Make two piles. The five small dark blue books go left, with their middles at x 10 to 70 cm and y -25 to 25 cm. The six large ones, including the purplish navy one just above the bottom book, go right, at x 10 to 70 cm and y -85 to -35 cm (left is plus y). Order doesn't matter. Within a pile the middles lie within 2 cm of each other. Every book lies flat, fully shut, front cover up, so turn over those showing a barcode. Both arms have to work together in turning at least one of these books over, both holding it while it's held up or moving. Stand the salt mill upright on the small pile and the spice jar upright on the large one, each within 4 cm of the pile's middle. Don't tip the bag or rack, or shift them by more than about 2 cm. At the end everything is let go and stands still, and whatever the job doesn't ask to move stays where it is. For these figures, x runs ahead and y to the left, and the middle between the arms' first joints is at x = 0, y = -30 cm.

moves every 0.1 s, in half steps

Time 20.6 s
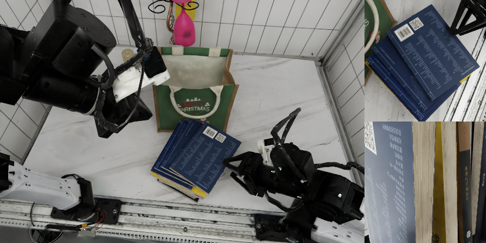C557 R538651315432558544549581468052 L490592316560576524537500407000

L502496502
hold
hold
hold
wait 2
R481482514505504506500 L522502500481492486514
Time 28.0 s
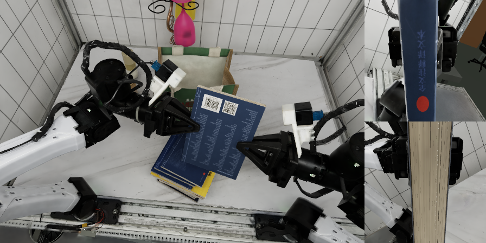C557 R534602307407501536534538586010 L515601316594499465468461414010

R498510500572496472491 L508500497580496471491
R496520500568496470491 L508502499578496471491
R496510498572496472491 L508502499578496471491
R495500494576494473491 L508502499578496471491
R496510496572494472491 L508502499578496471491
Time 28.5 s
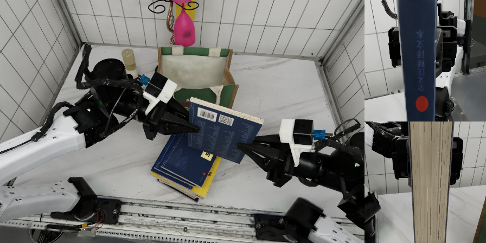C557 R534602308407501537537490592010 L515601316593499464465509407010

R494520499567494468491 L508502501578496471491
R495510494572494472491 L508502501578494471491
R495500492574494473491 L508504501578494471491
R493510495572494472491 L508504503578494471491
R493522495567492468491 L508504503578494471491
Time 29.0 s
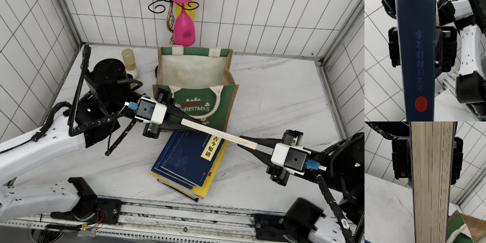C557 R534602308407500538531444577010 L515601316593499463470555422010

R493512493574494469491 L508504503582494469491
R495502490582494471491 L508504505586492468491
R495504490599494463491 L508502505603492461491
R495504490617492456491 L508502505621492455491
R495506490609492458491 L509502507613492458491
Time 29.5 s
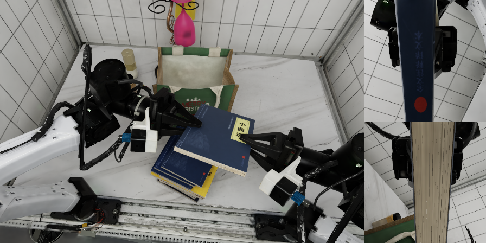C557 R535602309408499538514406532010 L515601315593500462487593467010

R493506491595492463491 L509500507599492461491
R493508489560492475491 L507510509562492476491
R493508489533492485491 L503518512531492489491
R493510491513492493491 L503516512512492497491
R493510491504492496491 L503516510504492500491
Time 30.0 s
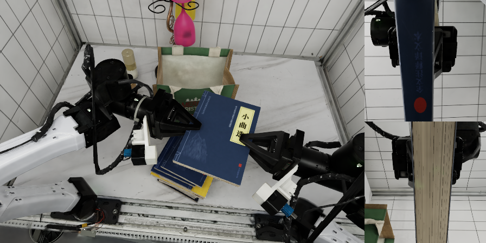C557 R535602309408498538501400499010 L515601315593500462499600500010

R493510491500492498491 L505516508500494502491
R493510491498492498491 L505516508496494502491
R493510491498492498491 L505516508496494502491
R493510491496492498491 L505516508494494505491
R493510491496492498491 L505514508494494505491
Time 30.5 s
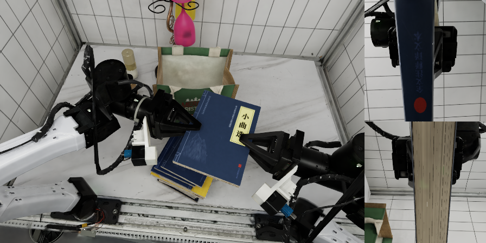C557 R535602309408499538500400497010 L515601315593500462500600501010

R495508490496492498491 L503514508494494505491
R495508490496492498491 L503514508494494505491
R495506490496492500491 L505512508494494505491
R495506490496494500491 L505510508494496505491
R495504492496494500491 L505508508496496504491
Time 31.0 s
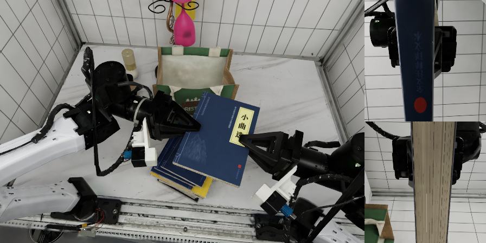C557 R535603309407499538500400498010 L515602315593500463500600501010

R495504492 L505508510496496502491
R493516489494492497526 L505508508496496502491
R489528487489488493526 L505508510496496502491
R499530464485478493530 L505506512496494504491
R515534463483480491512 L500492500500500500491
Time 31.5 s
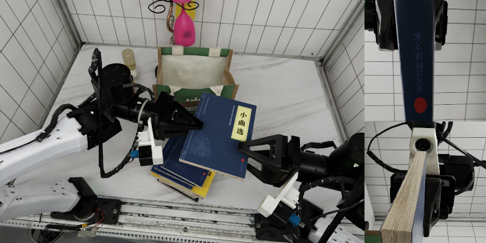C557 R532603303403500525500400500039 L517606318595503469496600496010

R548526474482494496506 L483476534501474494491
R571514484480508502500 L466464571503448490491
R562512523462530501492 L435464606501422488491
R538514541444536503492 L416466622499410486491
R511512535424524503487 L397476624495406484491
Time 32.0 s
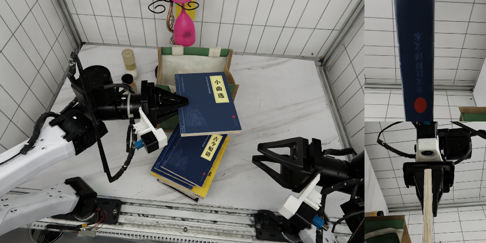C557 R542604302404502528502401515036 L507606338599503515498600491010

R511514551412532500491 L388484622493406485491
R511518561401540495487 L372488614490404481491
R513524561397544491491 L363484605492404479491
R517530557396548487487 L351484590496406476491
R521536556398552481491 L344484580498406474491
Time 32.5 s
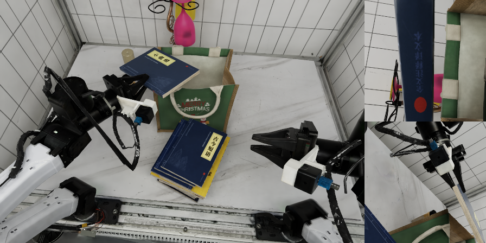C557 R540601306406516529504419559017 L484612359572504569510598484010

R523540550399552475490 L339492564500410474491
R524542544401554469494 L338498553500410476491
R528544542404556462491 L343516538498416482491
R531548535408558458500 L352530529495420488491
R537548533414560453500 L367556516490430497491
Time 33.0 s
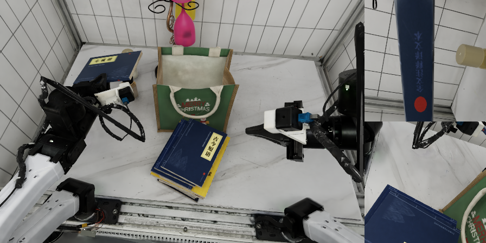C557 R538600313415545526511468594000 L448625372511513599525595484010

R539548527419558449500 L382574506482438504491
R540544525431554448500 L397590495477448510491
R540542521441550447500 L409598490471454517491
R531526529464540457500 L426592482472464519491
R521506538485532467500 L440584479472472519491
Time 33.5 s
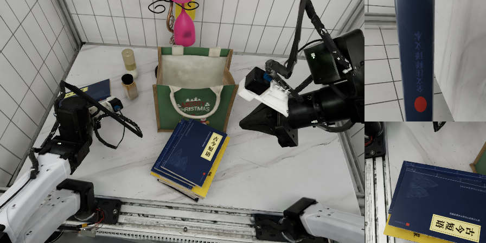C557 R536601318429568517525502597000 L426651368471539587522592466010

R525504532496524474500 L466570479475486512491
R530510523502520478500 L484564481475496508491
R537516511502518480500 L502532496488504503491
R537516509504516480500 L509504507500506498491
R537516509504514480500 L511480515510508497491
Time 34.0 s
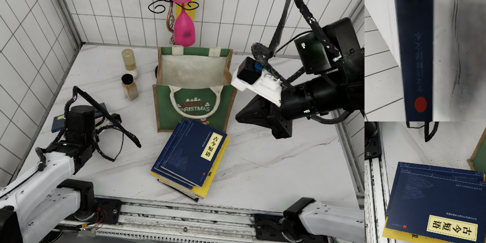C557 R535600320431570518529505596000 L422666362462553576518585450010

R537516509506514479500 L512470521514508495491
R533514509506512481500 L514470521514508495491
R527510510507510485500 L514470521516508495491
R519506510505508490500 L514470521516508495491
R511506511505506492500 L514472519514508495491
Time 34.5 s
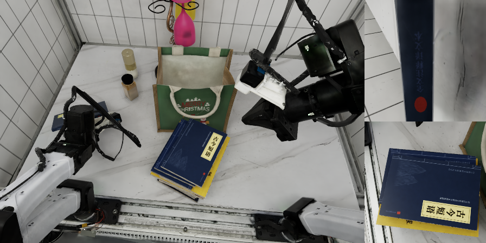C557 R538602320436574521533502594000 L422665363463552577518585451010

R507504509504504496500 L509478515510506495491
R503502506 L505484510506504497491
L503490506
L503490506
L500492504
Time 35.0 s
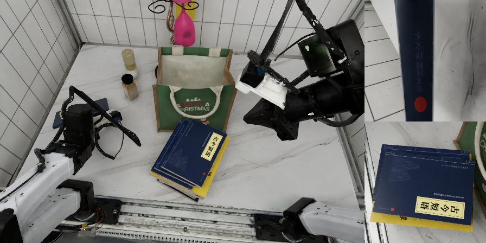C557 R539602321439576523535500594000 L423663364466550580518587454010

L500492504
L500496502
hold
hold
hold
hold
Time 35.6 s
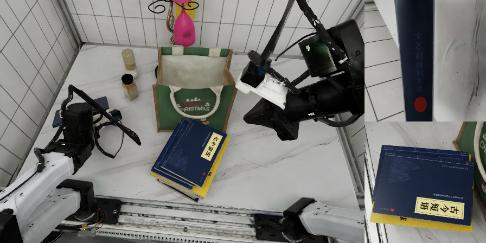C557 R539602321439575524535499594000 L423662365466549580518587455010

hold
hold
hold
R498508502491510507514 L500518502504500500491
R498512504481522514509 L501536506508500499491
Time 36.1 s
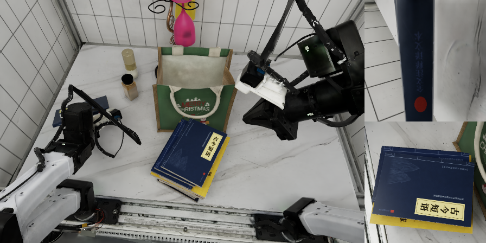C557 R539603321438575523536501593007 L423662366466548581519588456010

R502520500474532518512 L502560498502500500514
R506522497470538521500 L501578486490502499506
R507528493466544523510 L505556490484504495519
R509532493464546523507 L510542495477508490512
R509536493460550526511 L508540503471506485524
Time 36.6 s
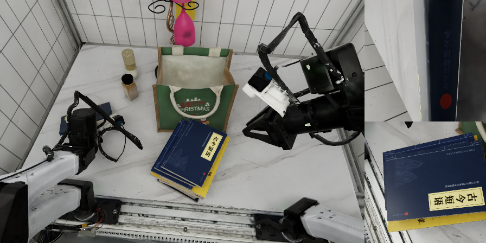C557 R541610319436573524556522580022 L423671366468553579519585451033

R509538493460552526508 L503542510466504481516
R509540493460552528512 L499556512462504481518
R509538493460552528508 L495568508458504484510
R510538495460552530512 L496570498461504487505
R508536495460552530508 L497564490465502489500
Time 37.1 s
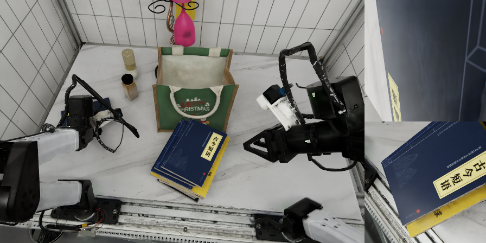C557 R545620316433569528571548552041 L421676372472568568526574438055

R506540497461550532511 L508560451469500495500
R506540497461550532507 L515560416470496497500
R506540497463550533506 L524546389470496497500
R506540497463550533500 L529534373470498497500
R504540500465548533500 L561520396461508485485
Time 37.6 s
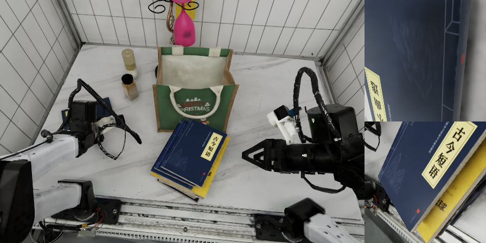C557 R547631313430564532571569516051 L426676364474571566527570434052

R504540502465546531500 L589522416446520477485
R502538504467542531500 L623516411423528471476
R504536504470540529500 L640496399415532469484
R502532504474534526500 L644476377409528472476
R503528506478530522500 L634466360406524480484
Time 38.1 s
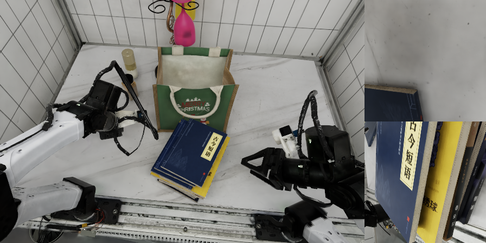C557 R548642312428559536559580486051 L454665359502588547518546413013

R504524504481524516500 L619456351405514488482
R504522500485520511500 L609446348407506496491
R504512500491514507500 L598448359414496506500
R502504504494510505500 L591454371419490513500
R503498508498508502500 L574486401430484520500
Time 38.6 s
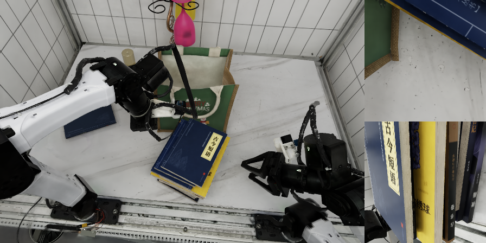C557 R548645312428558537552581474051 L486648347515598514510512401000

R503498508 L562510428440482525500
R503498506 L517548446458486528500
R503498506 L486568457472492529500
R503498506 L464560455480494524500
R502500504 L464548457482496522500
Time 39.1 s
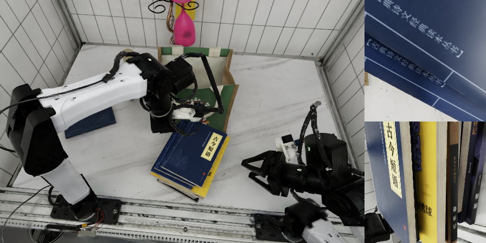C557 R549645312428558538551582472051 L494653344509600502515500401000

L486528475491496511500
L503514490496496502500
L497514488494496503500
L488516481491498507500
L480518474489498511500
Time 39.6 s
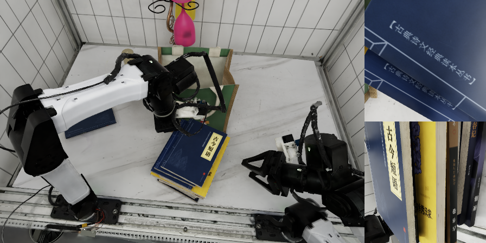C557 R549645312429558539551582472051 L497653346513599506516504401000

L475518470487498513500
L473520470485500513500
L471520468485500515500
L473520468485500515500
L475518472487500513500
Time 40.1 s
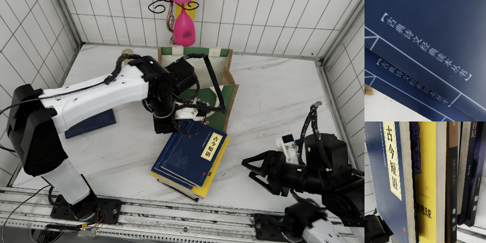C557 R549645312428558539551582473051 L496654344511599504516502401000

L482514480489500509500
L489508489492500505500
L495504494
L500504498
hold
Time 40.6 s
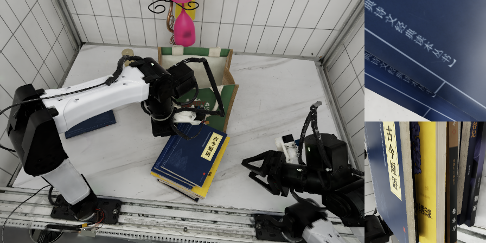C557 R549645312428558539551582473051 L494655342508600500516499401000

hold
hold
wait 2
L516500499504498500500
L530500493504496500500
L543498486504496500500
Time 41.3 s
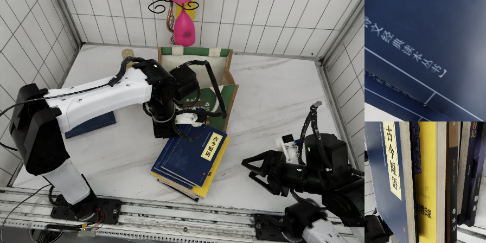C557 R549645312428558539551582473051 L495656341507600499517498401000

L553494483506496497500
R500500502 L562492478503498494500
R501498506 L566494476501498494500
R497502512504504500500 L562494478501498494500
R493508517506504497500 L564496478
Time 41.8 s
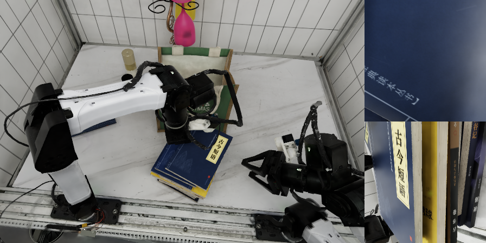C557 R548645313428558539551582473051 L504656337505600501517500401000

R486518523504506500500 L546492480500500496500
R480522528504508502500 L529490485498502498500
R479522532504510502500 L504456500498498496500
R477520532504510502500 L485422509499494494500
R473514535504510504500 L486388497507488483500
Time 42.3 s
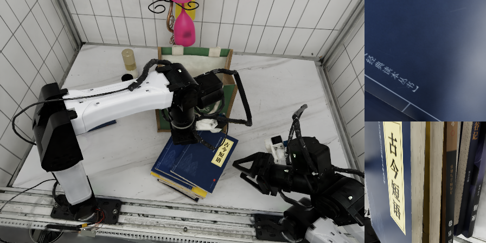C557 R544651314428558538552582475051 L507651335506600500517499401000

R469514535504510504500 L486374479514484477500
R472510527500506502500 L474346458519480464500
R476506520496504500500 L468322451524476452500
R487498517 L459308449523474442500
R493496513 L453308450523474438500
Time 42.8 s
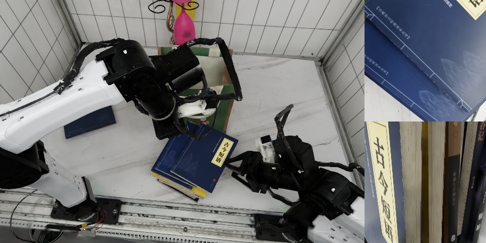C557 R539655316428559536553581473051 L503626328527596511527503404000

R497492510 L450326452519478438500
R499492510 L450344454515482440500
R499494510 L452378462510486453500
R501494510 L459400469509492461500
R501496508 L476438484506494475500
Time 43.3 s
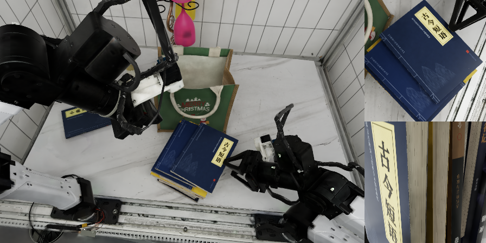C557 R539655317428558537552581473051 L494598318558579521535500406000

R501496506 L488464495505494486500
R500494504 L496476500505496490500
R500494504 L500478502505496492500
R500494502 L500478504507496491500
R498494500 L498478504507496491500
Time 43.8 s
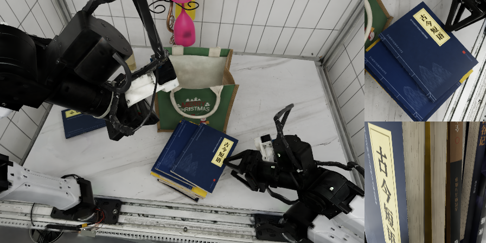C557 R539655317429559538552581472051 L493597317558578521536499407000

R498494500 L499478506505498492500
R500494500 L499480506505498492500
R500494500 L500484504503500492500
L502490502503500494500
L502494502
